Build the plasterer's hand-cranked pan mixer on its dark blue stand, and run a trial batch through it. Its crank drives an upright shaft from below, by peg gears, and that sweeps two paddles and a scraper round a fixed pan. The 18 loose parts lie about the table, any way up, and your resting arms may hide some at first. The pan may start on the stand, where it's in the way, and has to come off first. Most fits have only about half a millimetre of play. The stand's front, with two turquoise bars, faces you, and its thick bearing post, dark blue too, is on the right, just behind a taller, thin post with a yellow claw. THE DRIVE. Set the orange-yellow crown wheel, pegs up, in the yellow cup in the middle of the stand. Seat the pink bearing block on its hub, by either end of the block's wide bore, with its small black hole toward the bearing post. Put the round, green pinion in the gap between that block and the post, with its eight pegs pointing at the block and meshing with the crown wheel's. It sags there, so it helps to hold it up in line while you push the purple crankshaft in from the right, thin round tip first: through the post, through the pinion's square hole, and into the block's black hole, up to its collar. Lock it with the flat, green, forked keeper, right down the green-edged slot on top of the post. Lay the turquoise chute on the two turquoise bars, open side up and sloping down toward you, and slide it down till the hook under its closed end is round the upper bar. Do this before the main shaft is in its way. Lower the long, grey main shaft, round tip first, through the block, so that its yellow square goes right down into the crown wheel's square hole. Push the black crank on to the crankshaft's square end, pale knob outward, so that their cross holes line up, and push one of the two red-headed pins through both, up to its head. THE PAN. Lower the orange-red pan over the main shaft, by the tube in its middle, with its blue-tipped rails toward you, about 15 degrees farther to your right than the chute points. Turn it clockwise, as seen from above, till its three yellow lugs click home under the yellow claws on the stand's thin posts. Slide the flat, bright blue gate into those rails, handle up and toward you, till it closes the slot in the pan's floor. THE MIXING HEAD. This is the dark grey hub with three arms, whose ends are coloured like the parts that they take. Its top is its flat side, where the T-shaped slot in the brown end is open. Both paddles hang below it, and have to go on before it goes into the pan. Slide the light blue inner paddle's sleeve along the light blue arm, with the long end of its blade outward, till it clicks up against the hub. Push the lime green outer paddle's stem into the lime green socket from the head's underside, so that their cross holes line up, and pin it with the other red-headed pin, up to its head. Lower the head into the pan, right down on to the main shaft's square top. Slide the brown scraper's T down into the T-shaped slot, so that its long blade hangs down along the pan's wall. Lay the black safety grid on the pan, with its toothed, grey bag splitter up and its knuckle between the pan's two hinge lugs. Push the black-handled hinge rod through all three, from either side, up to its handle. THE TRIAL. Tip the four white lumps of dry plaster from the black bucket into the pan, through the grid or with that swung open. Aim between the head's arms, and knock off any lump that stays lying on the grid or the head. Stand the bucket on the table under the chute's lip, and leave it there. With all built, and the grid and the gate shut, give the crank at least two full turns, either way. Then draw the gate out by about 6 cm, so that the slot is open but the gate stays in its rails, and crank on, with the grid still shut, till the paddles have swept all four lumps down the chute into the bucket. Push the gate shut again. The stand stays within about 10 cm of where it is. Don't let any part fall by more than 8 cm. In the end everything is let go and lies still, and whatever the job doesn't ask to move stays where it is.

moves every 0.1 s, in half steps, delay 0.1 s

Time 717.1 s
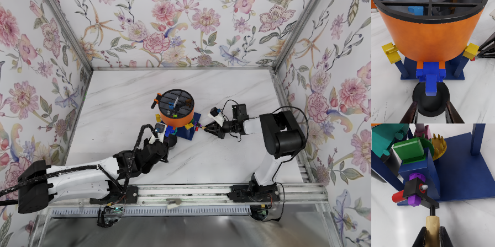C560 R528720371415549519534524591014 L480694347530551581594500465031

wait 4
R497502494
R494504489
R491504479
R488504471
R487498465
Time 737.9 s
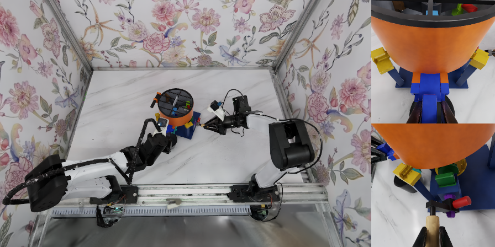C560 R526705366412547509528535589014 L483698355530551581594499465020

L500500498500500500495
L500500498500500500495
L500500498500500500495
L500500498500500500495
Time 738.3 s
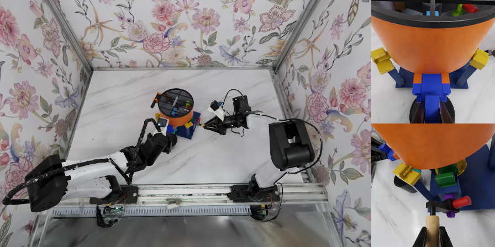C560 R526705366412547509528535589014 L482698356530550581594499466014

L500500498500500500495
L500500500500500500495
L498500500500500500508
hold
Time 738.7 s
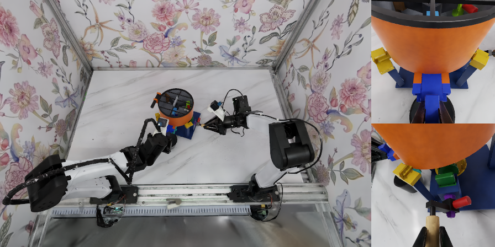C560 R526705366412547509528535589014 L483698356530550581594499466014

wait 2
R500500502508504497490 L500502500
R501498504514506496490 L500504500502500500500
R503498508522510495490 L500504502504500497500
R505498509526512495490 L501506504506500497500
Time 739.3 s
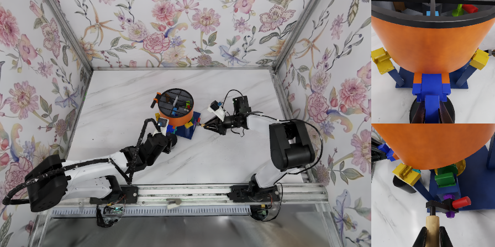C560 R526705366413547510529534590014 L483698356530550581594499466014

R503500506522510495490 L499508504506500497500
R501502504514508496490 L501506504506500499500
R500504500508506497490 L500508502
R498506498506504497490 L500508502
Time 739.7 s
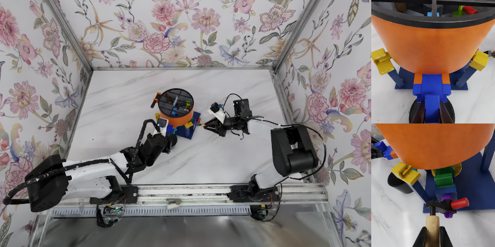C560 R526705366414548517532526591014 L483698356531549582594498466014

R499508496506504497490 L500508502
R500508498506504497490 L498508502
R500508500506504497490 L500506502
R500506500506504497490 L500506502
